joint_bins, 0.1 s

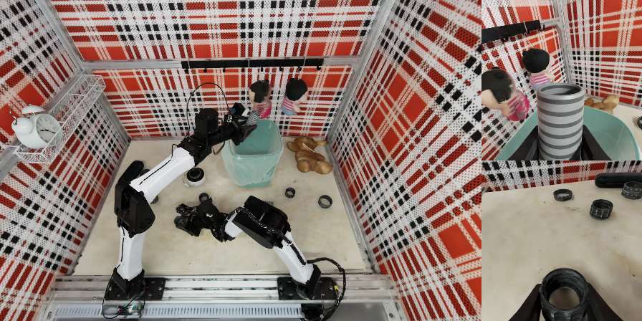R joints 58 126 57 45 -20 -7, 241 177 32, 18 91 -37, 98 -20 -3, 44. L joints -36 121 116 -3 21 13, 481 -115 355, 54 -83 -12, -84 -52 -18, 36. Camera -129 -86 890, 63 1 -78, 0 -100 -2

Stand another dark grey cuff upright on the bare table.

128 129 128 130 128 128 0 128 136 138 126 128 133 0
